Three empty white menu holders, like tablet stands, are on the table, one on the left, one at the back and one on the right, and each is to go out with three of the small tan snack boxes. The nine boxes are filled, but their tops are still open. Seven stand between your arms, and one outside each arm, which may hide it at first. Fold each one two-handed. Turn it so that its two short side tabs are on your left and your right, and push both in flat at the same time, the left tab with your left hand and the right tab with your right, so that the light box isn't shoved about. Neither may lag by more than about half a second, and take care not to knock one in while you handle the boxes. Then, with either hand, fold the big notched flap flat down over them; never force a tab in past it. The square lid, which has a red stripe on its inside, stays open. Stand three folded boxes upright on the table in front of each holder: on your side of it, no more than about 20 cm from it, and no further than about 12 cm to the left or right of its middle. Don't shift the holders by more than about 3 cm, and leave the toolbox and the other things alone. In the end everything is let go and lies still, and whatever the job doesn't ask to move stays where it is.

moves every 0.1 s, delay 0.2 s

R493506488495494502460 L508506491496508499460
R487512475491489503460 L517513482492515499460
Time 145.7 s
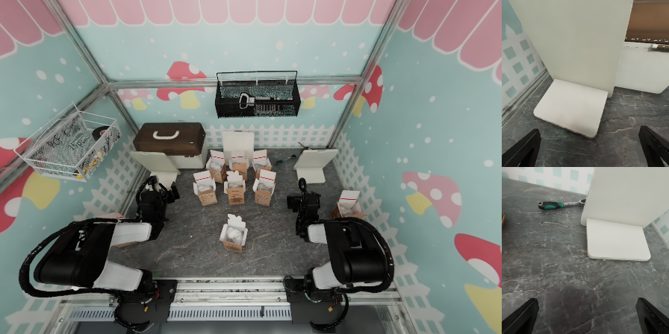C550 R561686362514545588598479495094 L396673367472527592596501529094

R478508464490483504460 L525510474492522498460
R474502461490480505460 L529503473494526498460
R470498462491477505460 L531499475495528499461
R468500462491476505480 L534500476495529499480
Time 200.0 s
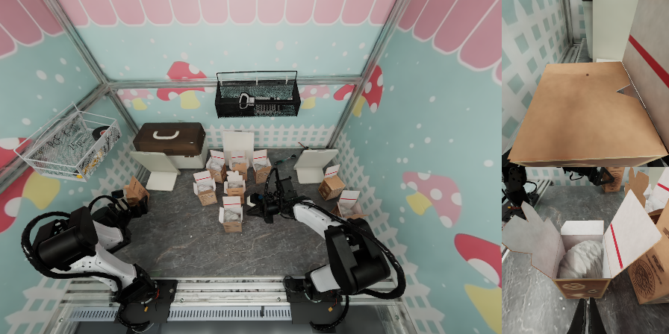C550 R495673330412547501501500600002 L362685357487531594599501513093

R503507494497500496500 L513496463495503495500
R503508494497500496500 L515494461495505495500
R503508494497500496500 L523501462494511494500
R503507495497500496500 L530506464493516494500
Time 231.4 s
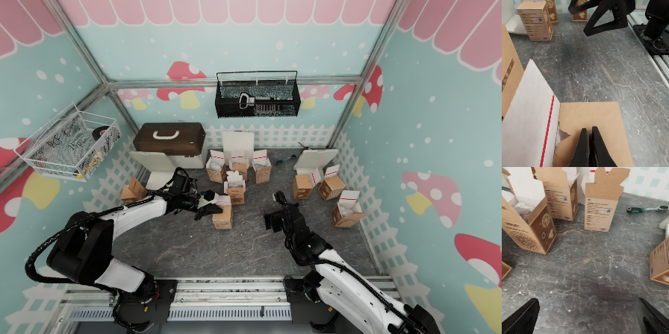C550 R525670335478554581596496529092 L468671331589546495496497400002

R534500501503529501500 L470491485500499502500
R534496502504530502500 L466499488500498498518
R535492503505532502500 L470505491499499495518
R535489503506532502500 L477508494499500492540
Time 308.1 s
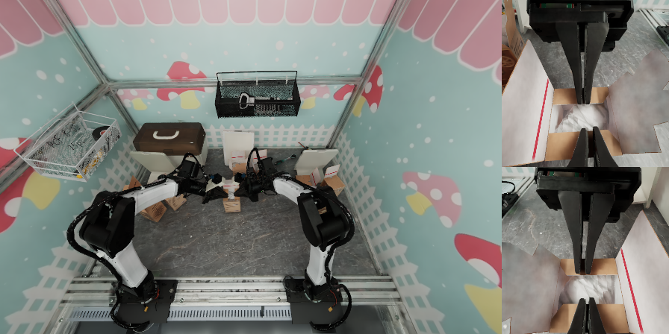C550 R481673353414550496496501600002 L472672350588547499500497400003

R517477501499499500500 L482481503501499502500
R524477503502499502500 L473488496501499501500
R529477506504500503500 L466495488500499501500
R531480507505504505500 L469494476502498500500
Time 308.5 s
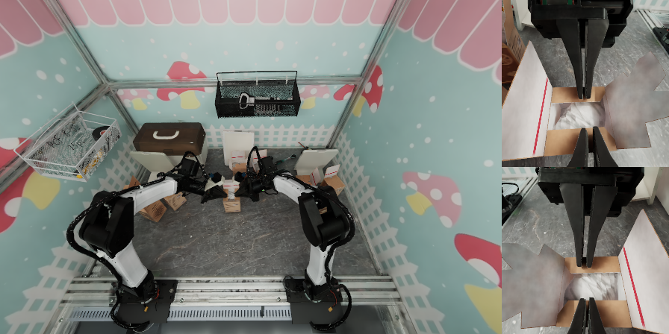C550 R483672352415552494496505600002 L470670350587549497500493400003

R530480507507507507500 L475493466
R527479507508512508500 L490489462505498501500
R524478510509516509500 L502486466508497501500
R519477513509520509500 L516487474508497501500
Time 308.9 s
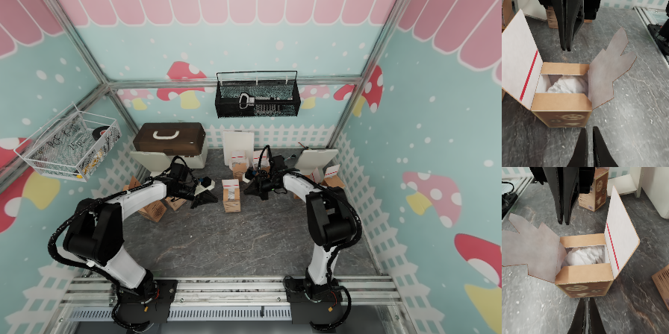C550 R493672354414552500503505600002 L461670343587550498503491400003

R516476517510522509500 L527489484507497501500
R515476518511524509500 L533489505507497501500
R515476520512525509500 L534488520507497500500
R514476519512525509500 L524490537505497500500
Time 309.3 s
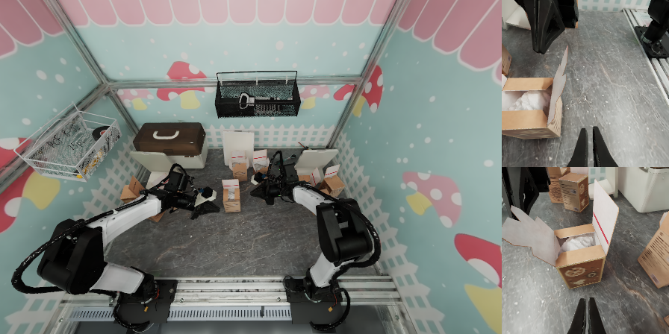C550 R500672353413547517521504598002 L467667331587549497500494400003

R514474520512525509500 L516492549503497500500
R512473519513524509500 L507496554503497500500
R511473517513523509500 L500499552504497500500
R509473516513519508500 L496500542504498500500
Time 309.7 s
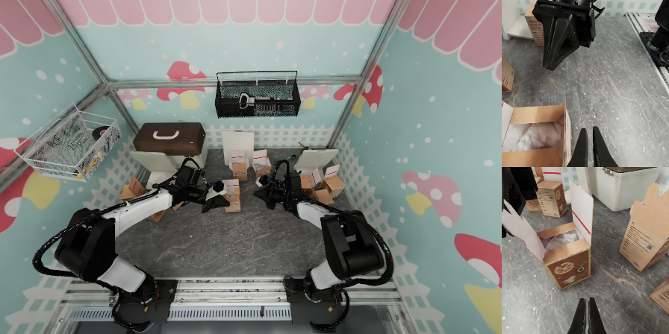C550 R504673354417542537542503591002 L476665338587549497499496400003

R510472515513520508500 L496507534505498500500
R512471514514522509500 L497514528506499499500
R515472512514524509500 L496524518503499500500
R517471512515525510500 L495529511502499500500
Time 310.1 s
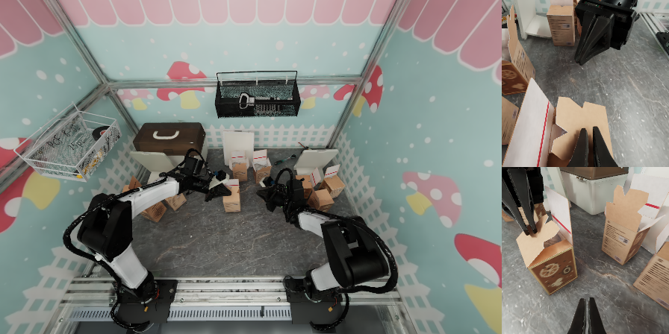C550 R507673355424536554558501581002 L477667350587549499501496400003

R517472513515525510500 L494523505501499501500
R517473512515525509500 L493523500499498503500
R514474512514522508500 L493508500499498504500
R513476513513519508500 L493493500499499504500
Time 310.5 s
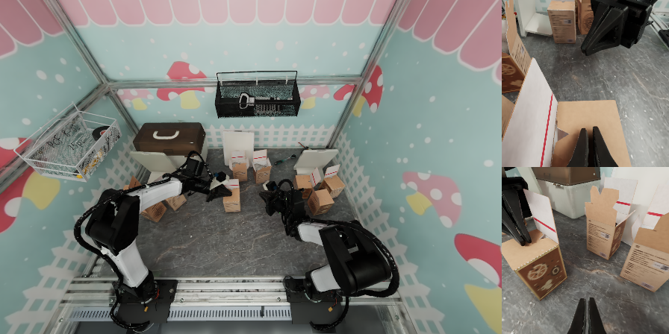C550 R510674355435531569573501568002 L476671352588547498500496400003

R511478513512516507500 L492484500500499504500
R509483513510514506500 L482485493501499502500
R506485512509513505500 L472489488502500500500
R505484510509510505500 L474491490503500499500
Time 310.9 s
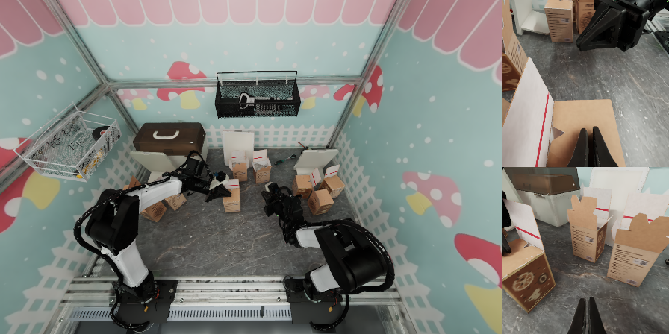C550 R512673356445525580582500557002 L476670351588548496499493400003

R502483512508509505500 L475493499506500493517
R500482514508507505500 L479496506509501488517
R498482513507506504500 L482495508510501488510
R498482513507504504500 L485497509510500489540
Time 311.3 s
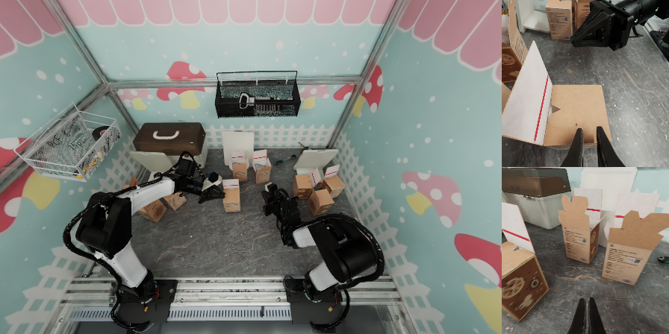C550 R512674357451523584586500551002 L469670349589546496500493400015

R498481512507504504500 L491501506508500492540
R498484511506503504500 L493507503505499494540
R498484510506503503500 L493507504503499495535
R498483510506503503500 L492508506502498496526
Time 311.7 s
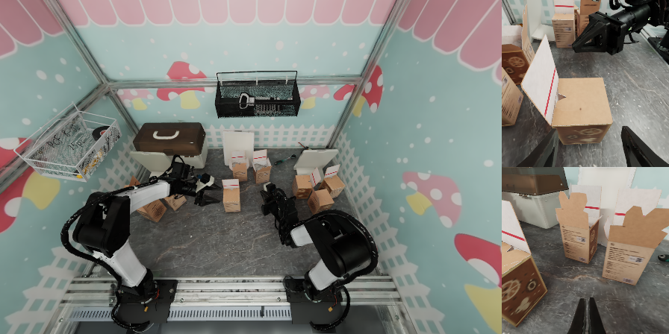C550 R511676359452524585587500549002 L464670350593537499500497400064

R498483510506503503500 L492508506501498496509
R498484509506503503500 L492510504500498497500
R498486509505502503500 L493510504500498497500
R499485509506502503500 L494507504501498498500
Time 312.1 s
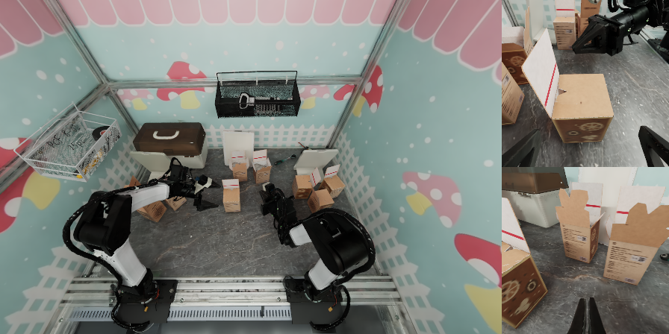C550 R510676359452524585587500549002 L463672350594533499500497400093

R499483509506502504500 L495505504
R500482509506502504500 L496503504
R500480509507502504500 L496503504
R500480509507502504500 L496503503
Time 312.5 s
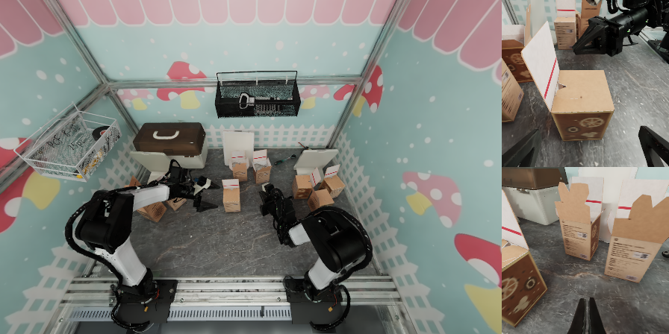C550 R510678359452526584587501549002 L462674350595531500501497400093

R499480509507502503500 L496504503
R500482507506502503500 L496503503
R501488505504502502500 L498502502
R502494502502502501500
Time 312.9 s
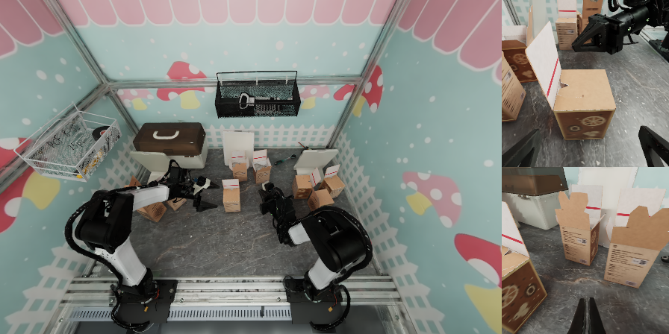C550 R510675360452522585587501549002 L462674351595531501501498400093

R501496501
R501498500
hold
hold
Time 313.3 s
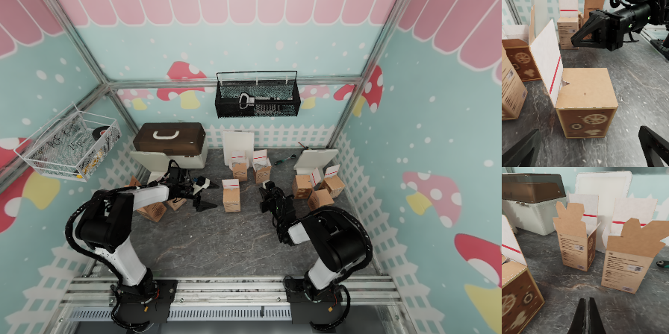C550 R510673361454519587588501547002 L461674351595531501502498400093

hold
R499499499
hold
hold
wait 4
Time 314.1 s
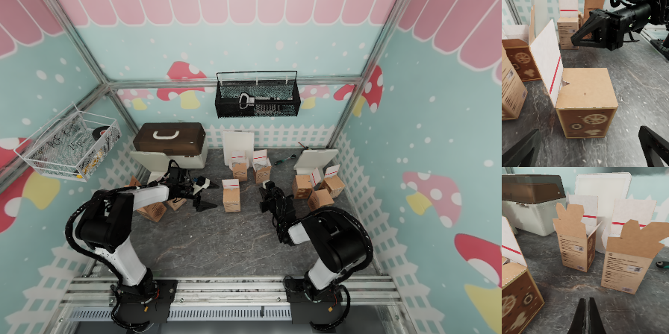C550 R510673361454519587588501547002 L461674351595531501502498400093

hold
L512508505502498500500
L524514511505496501500
L532522510504496501500
L537523509504497501500
L530518508503497500500
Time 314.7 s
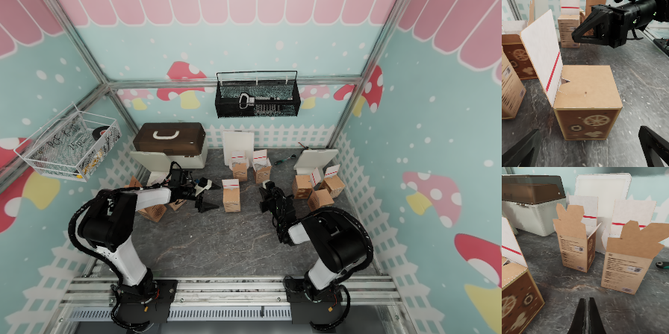C550 R510673361454519587588501547002 L464678351595531502503498400093

L523513508503497500500
L515506507504498500493
L511503506504499500493
L505499505502499499488
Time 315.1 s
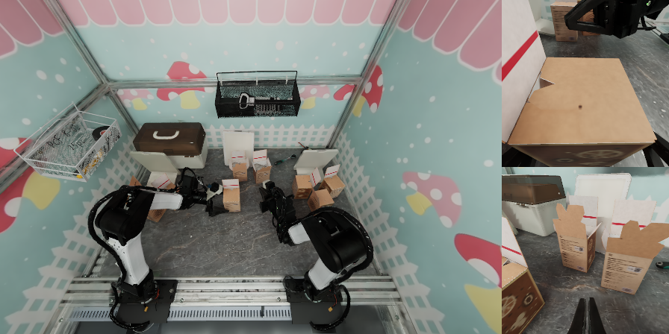C550 R510673361454519587588501547002 L473686351595532502503496400092

L502497505501500499492
L501496504501500499490
L502496504501500499494
L503497503501500499492
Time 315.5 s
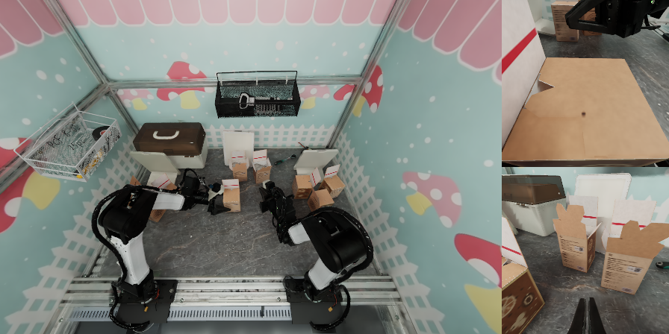C550 R510673361454519587588501547002 L474686351595532502504496400078

L503497503501500499495
L502497504502500499491
L502497504502500499493
L502497504502500499493
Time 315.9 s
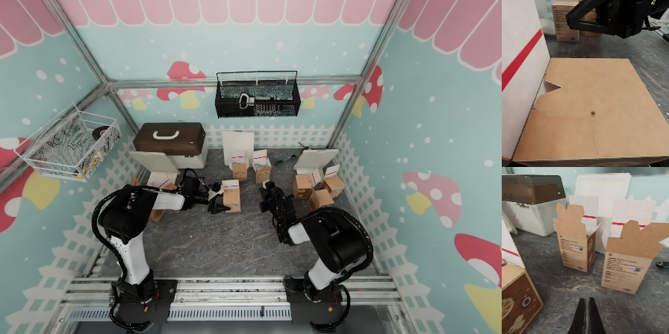C550 R510673361454519587588501547002 L474686351595532502504496400070

L502497503502500499493
L501497503
L500497500500500500490
L500497498499500501490
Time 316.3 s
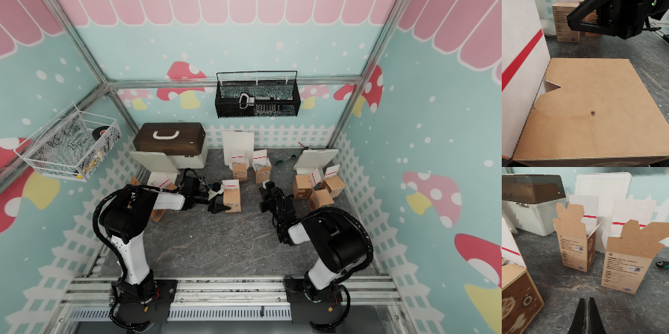C550 R510673361454519587588501547002 L475686352595531502504496400070

L500486501500500500490
L501475504501500500504
L501472503
L500470500503500499490
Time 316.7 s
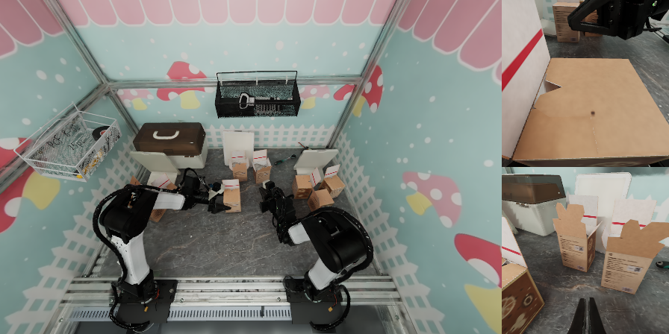C550 R510673361454519587588501547002 L475686352595532502504495400070

L500474498504500499490
L500480498503500499504
L500484498
L500486498502500500490
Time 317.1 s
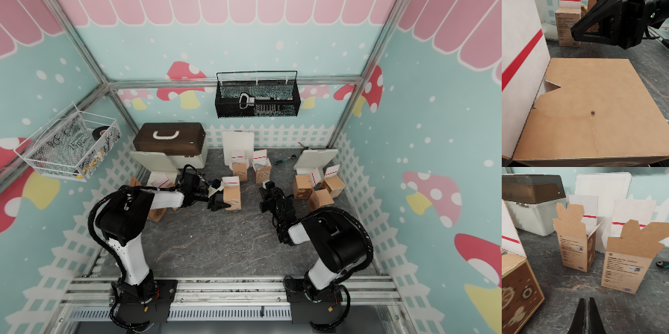C550 R510673361454519587588501547002 L475682353595531502504495400070

L500486498
L500485499503500499504
L500486499503501499500
L500491499502501499490
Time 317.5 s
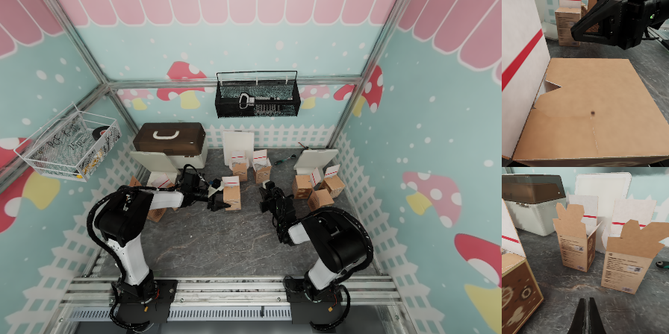C550 R510673361454519587588501547002 L475681352595532502504495400070

L500497499
L500500499501501500504
hold
L500499500501501500490
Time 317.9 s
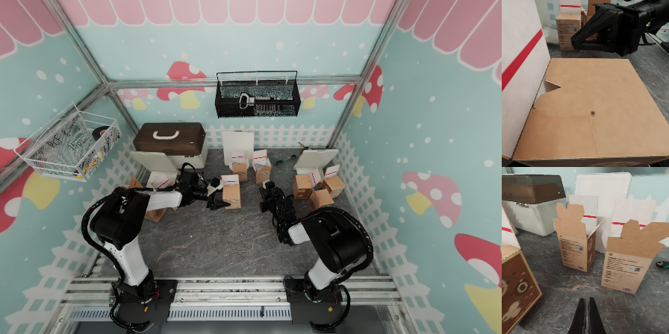C550 R510673361454519587588501547002 L475678352595531503504496400070

hold
L501498500501500499504
hold
L501499500500500499490
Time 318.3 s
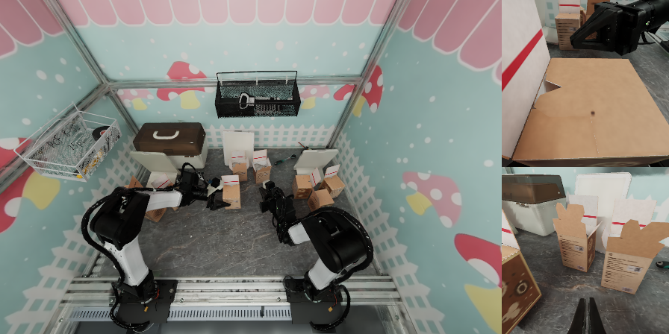C550 R510673361454519587588501547002 L475679352595532503504497400070

hold
L500500500500500500504
hold
R500500500 L496501506501493500490
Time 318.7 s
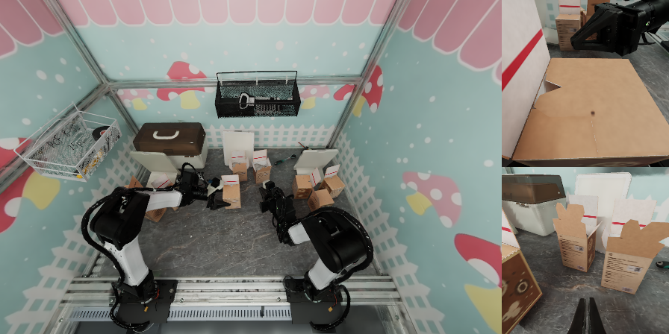C550 R510673361454519587588501547002 L475678352595531503504498400070

R499499500 L491501513502486500490
L482501523502478500504
L475499535502473501500
L470495543503470501490
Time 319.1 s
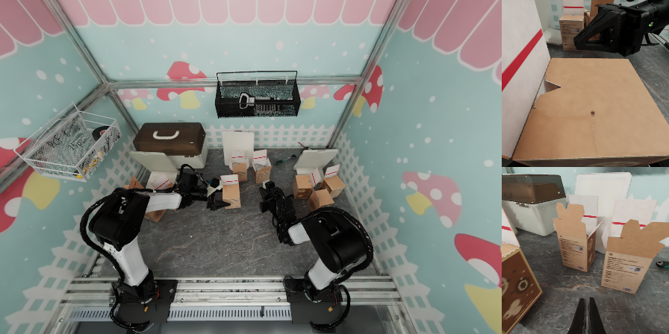C550 R510673361454519587588501547002 L474679353595531508509498400070

L466494547503468501490
L464495545503467500504
L463497544502467500500
L461499544502466500490
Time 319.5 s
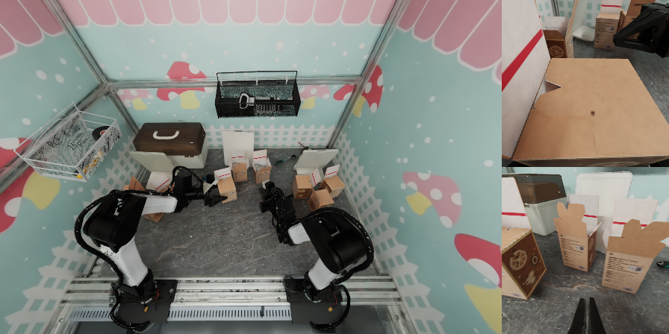C550 R510673361454520586588501547002 L467678362590531531533499406070

L460499544502466500490
L461497547503465500504
L463495549503465500500
L469495550503465500490
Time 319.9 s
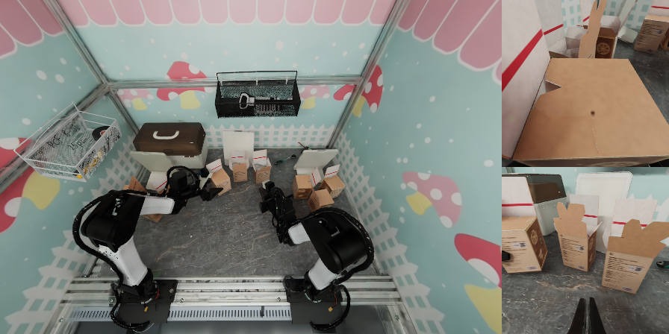C550 R510673361454520586588501547002 L459678373578531555558499418070

L474494551504465499490
L479496550504466499504
L486501545503467498500
L493505537502471498490
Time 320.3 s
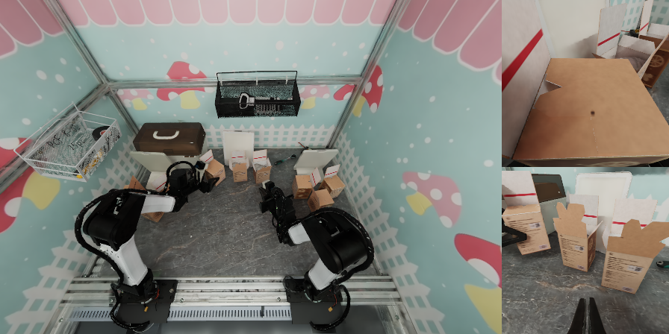C550 R510673361454520587588501547002 L453675385559530575579501438070

L497507531503475498490
L499511521503481499504
L499513515503487499500
L497515511503490499490
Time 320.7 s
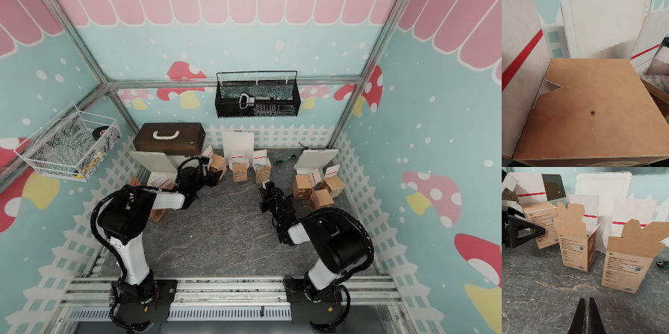C550 R510673361454520587588501547002 L455676394543529586589500455070

L496515510503492499490
L497514510503493500504
L498513508503494500500
L497510508503494500490
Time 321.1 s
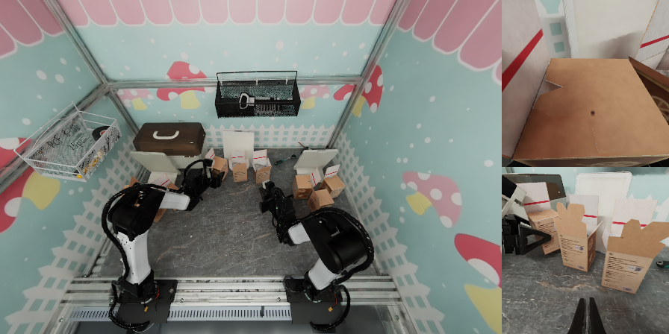C550 R510673361454519587588501547002 L457682394539530587591499460070

L496508507503495500490
L495507507503495500525
L494508507502495501525
R500496506503505501540 L492509502500495501517
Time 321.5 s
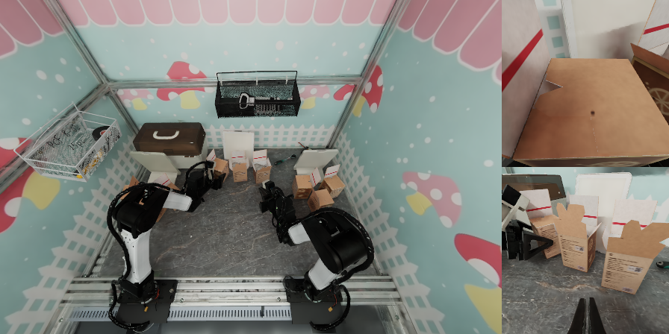C550 R510673361454519587588501547002 L457684394539530587592499460073

R499491512505510502540 L490515497497495503500
R491494515506513503540 L485517485494495504500
R486500516505515503540 L481515473492495505500
R481509516503515503540 L480504467493495504500
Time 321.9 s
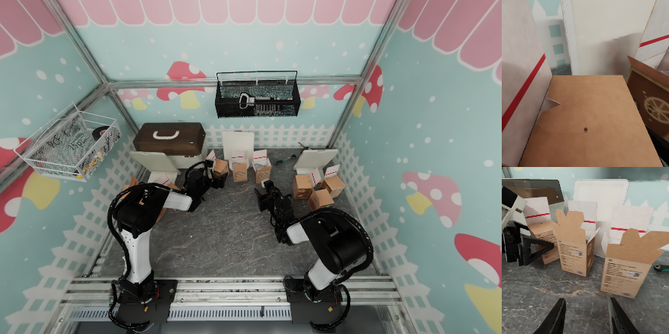C550 R508670363457516589590500544045 L458683395539527588592499460093

R480510517503516503521 L482492467496496503500
R481509520504516503506 L483491473497499503460
R482509521504516503500 L484498477496502504460
R485510523503515502500 L484506482494503505460
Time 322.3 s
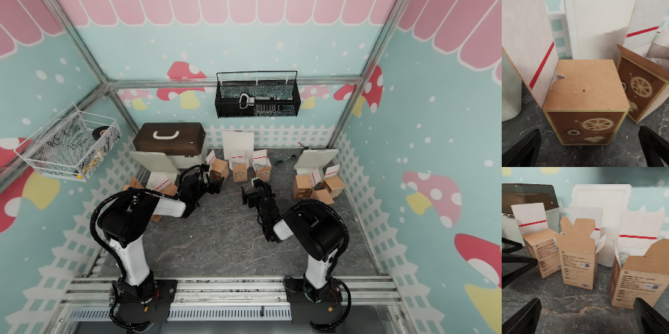C550 R499672367466512593594499534089 L454679385539530587592499460084

R487511522503513501500 L485511484493503506460
R495511516501510500500 L486514488493502506461
R497514514500509499500 L490514490494502505481
R498516512500508498500 L491515492494502505500
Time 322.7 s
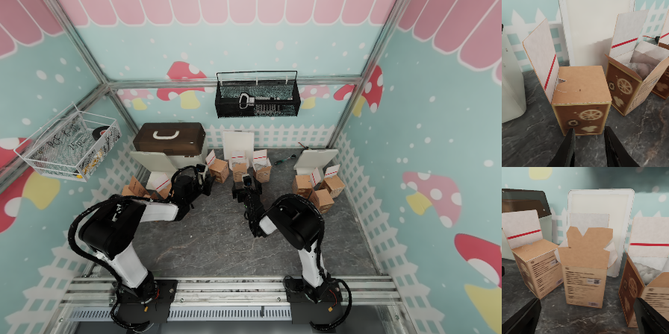C550 R491672375477506597597500523089 L452674380544529585589499455017

R495518513499506497500 L491514493494501504500
R497520509498505496500 L491514494494500504500
R499518508498504497500 L491512496495500504500
R499518507498503497500 L490512497495499504500
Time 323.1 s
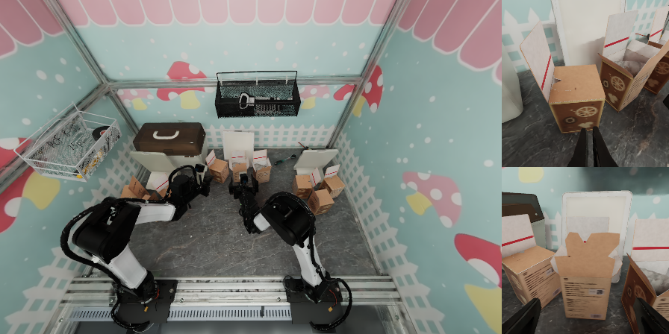C550 R488672379483504599599501517089 L452673378548531582587498450003

R498520508498502497500 L489511498496498504500
R498521507498502496500 L489509499496498504500
R498520508498502497500 L489507500497498504500
R499519506498502497500 L489508500497498504500
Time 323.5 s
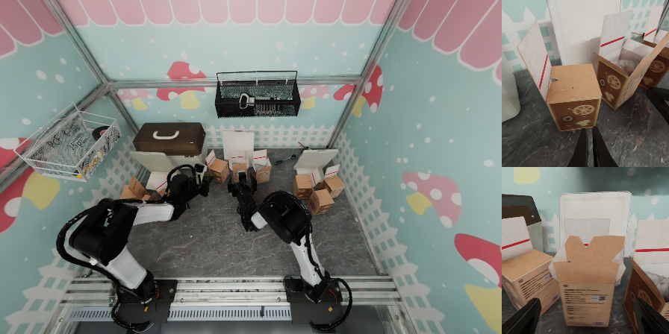C550 R487672382486503599599502514089 L452672377550532580585497448003

R500518504498502497500 L490508501497497504500
R501518502497501496500 L491510501497497504500
R501518500497501496500 L491510502497497504500
R501517500497501496500 L491510502498497504500
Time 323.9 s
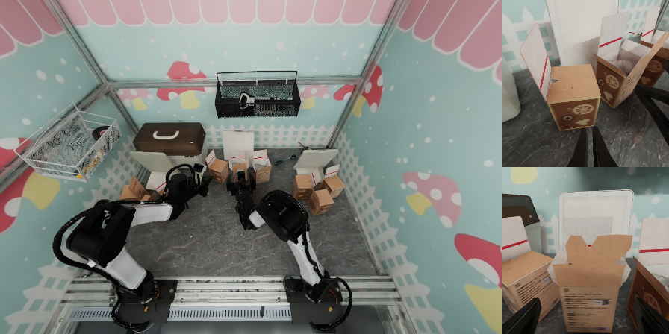C550 R486673383487502599599502513089 L452672377551533580585497447003

R501517500497500496500 L490509503498496504500
R501517500497500496500 L491507503499496503500
R501516500498500496500 L493506502499497502500
R501512500498500497500 L495505502
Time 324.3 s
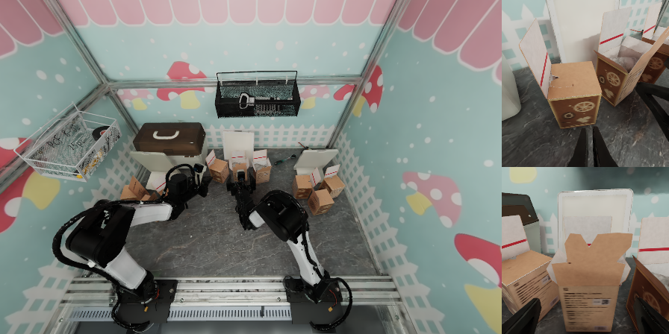C550 R486674383488502599599502512089 L451673377550534579585498447003

R501506500 L497505501
L499504500
L500504500
L501504499
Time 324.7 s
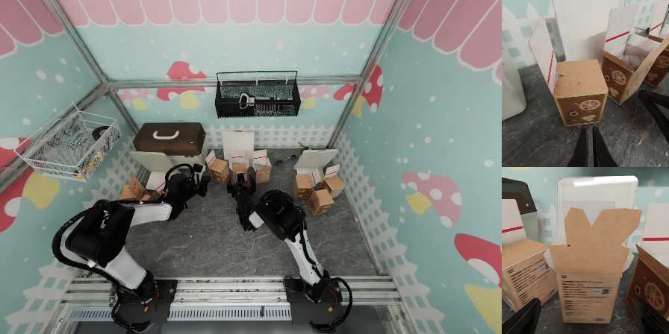C550 R487678383488505599599499512089 L450673377548535580586499449003

L501504499
L501504499
L501504499
L501504499
L501503499
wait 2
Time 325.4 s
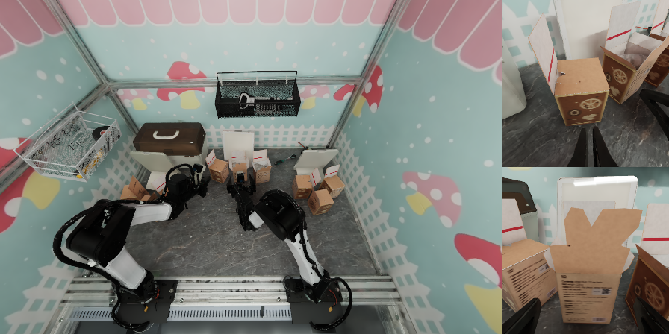C550 R487678383488505599599499512089 L450674377548535580586499449003

hold
R498501511
R496504523500498500500
R494507531
R497514534
R499517528498499499500
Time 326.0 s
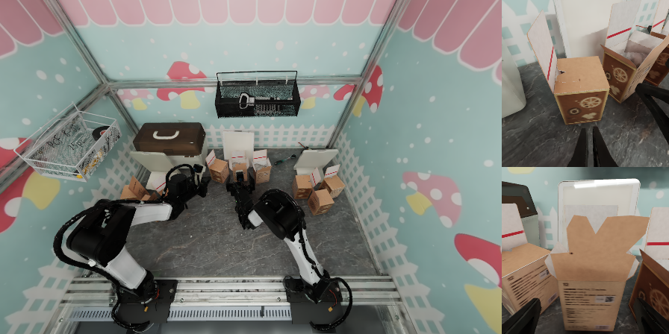C550 R485677386487503599599500513089 L450674377548536580586499449003

R498516523
R497512515
R498509511
R499508505499500499492
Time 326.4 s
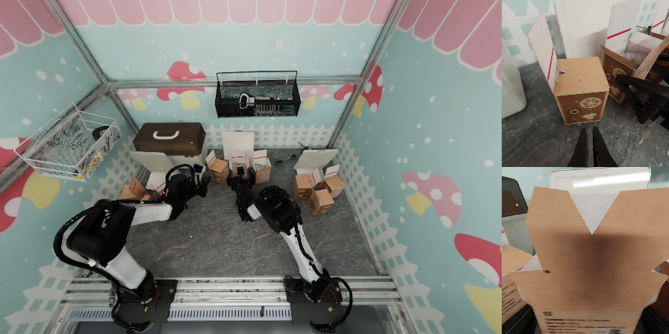C550 R485680395487503599599500513089 L450674377548535580586499449003

R498509501499501499492
R499508500499501499489
R498506501499501499493
R500505502499501500493
